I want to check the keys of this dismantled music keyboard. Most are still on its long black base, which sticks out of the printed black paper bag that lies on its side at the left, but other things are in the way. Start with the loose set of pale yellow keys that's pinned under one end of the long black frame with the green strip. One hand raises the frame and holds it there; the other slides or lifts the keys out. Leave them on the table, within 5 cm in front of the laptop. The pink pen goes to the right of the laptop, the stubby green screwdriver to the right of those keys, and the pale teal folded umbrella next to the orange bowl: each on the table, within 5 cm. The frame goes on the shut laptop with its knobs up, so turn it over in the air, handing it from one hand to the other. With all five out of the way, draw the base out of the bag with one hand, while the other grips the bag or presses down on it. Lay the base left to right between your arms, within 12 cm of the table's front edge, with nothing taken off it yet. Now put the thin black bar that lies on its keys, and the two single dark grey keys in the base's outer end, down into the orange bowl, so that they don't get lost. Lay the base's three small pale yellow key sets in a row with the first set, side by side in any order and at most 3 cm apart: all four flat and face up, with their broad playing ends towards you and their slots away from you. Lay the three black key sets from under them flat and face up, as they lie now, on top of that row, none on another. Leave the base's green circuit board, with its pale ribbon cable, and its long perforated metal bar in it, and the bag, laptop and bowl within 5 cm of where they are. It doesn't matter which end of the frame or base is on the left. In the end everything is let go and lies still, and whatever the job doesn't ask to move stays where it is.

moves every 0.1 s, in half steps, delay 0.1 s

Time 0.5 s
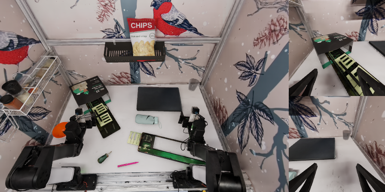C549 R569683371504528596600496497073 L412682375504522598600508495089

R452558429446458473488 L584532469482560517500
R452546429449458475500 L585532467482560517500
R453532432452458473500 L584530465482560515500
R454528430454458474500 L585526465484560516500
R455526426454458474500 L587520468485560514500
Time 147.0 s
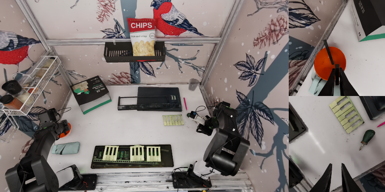C549 R582690349472594518556501583020 L372689356469578554588503547008

L469488530515492501500
L471488530515492501500
L469488530515492501500
L473488529513492500500
L478486527512494502500
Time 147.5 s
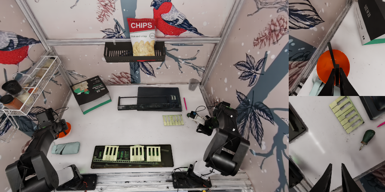C549 R582690349472594518556501583020 L369690357467577554586502550008

L483486526512496502500
L486488523510496501500
L487488521510496501500
L487488521510498501500
L488490517508498501500
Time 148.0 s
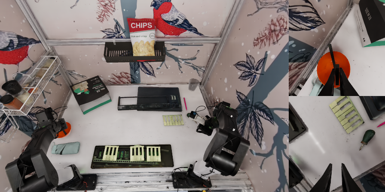C549 R582690349472594518556501583020 L368689359466576556586501551008

L491492514506498502500
L497496509
L499498504
hold
hold
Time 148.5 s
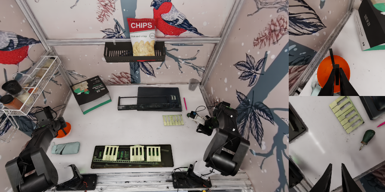C549 R582690349472594518556501583020 L366688361465574558585500552008

L503502499
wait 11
L501522498
L501542498
L501540498
L501548496
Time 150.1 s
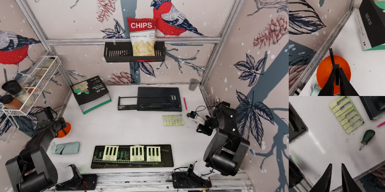C549 R582690349472594518556501583020 L367692360466575556585500552008

L499540502
L497542501
L500532500
L500524500
L499520502
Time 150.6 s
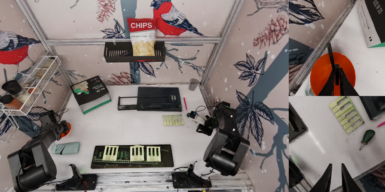C549 R582690349472594518556501583020 L367698360466575556585500552008

L500524500
L501530496
L501528496
L501526496
L503522499
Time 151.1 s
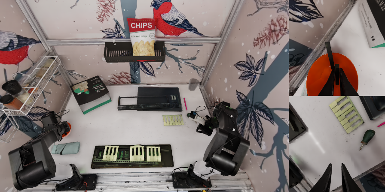C549 R582690349472594518556501583020 L366702361465575557585500552008

L503516497
L501512496
L502510494502500501514
L504512495501500498514
L504512493501502498509
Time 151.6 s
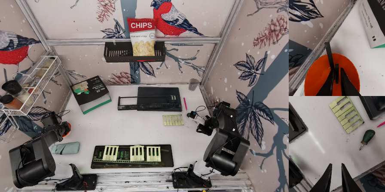C549 R582690349472594518556501583020 L366702361465574557585500552021

L506512494
L506510494
L505506497
hold
hold
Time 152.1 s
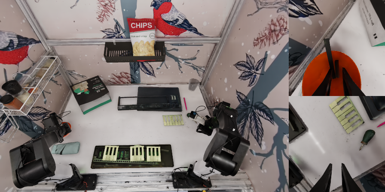C549 R582690349472594518556501583020 L367704360465574557585500552021

hold
hold
hold
hold
L498474499
L498446499
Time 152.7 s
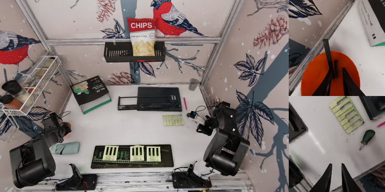C549 R582690349472594518556501583020 L367703360466575557586499552021

L514418496499506502500
L528398499499512504500
L556418489494522504500
L578450480486530504500
L587474472482532503500
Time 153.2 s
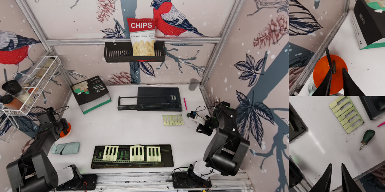C549 R582690349472594518556501583020 L375688360470572562591501542021

L588484470482532503510
L587484472484532505510
L584486475487532506505
L583490473487532506500
L581494472487530508500
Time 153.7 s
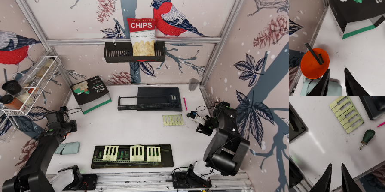C549 R582690349472594518556501583020 L394685357484576563598505519031

L580498470487528508500
L580502470487528508500
L576500468489526509500
L573500470489526509500
L573500470489524509500
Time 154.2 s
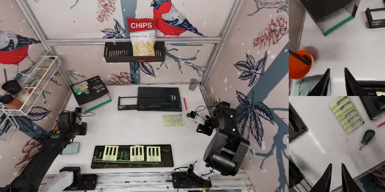C549 R582690349472594518556501583020 L411685354496579562599509495031

L573498472489522509500
L570492473491522509500
L568488479493520508500
L570486481493520508500
L571488484493520508500
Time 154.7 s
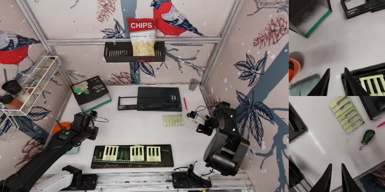C549 R582690349472594518556501583020 L429687349506583556595512472031

L571486484493522508500
L571486484496522507500
L571486484496522507500
L575486483496522507500
L577486485496522507500
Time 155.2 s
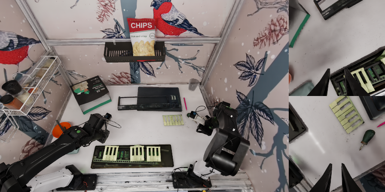C549 R582690349472594518556501583020 L448687344515586549585514450031

L574486487496522507500
L574486487496524507500
L577486485496524507500
L577486484494526506500
L580488482494528506500
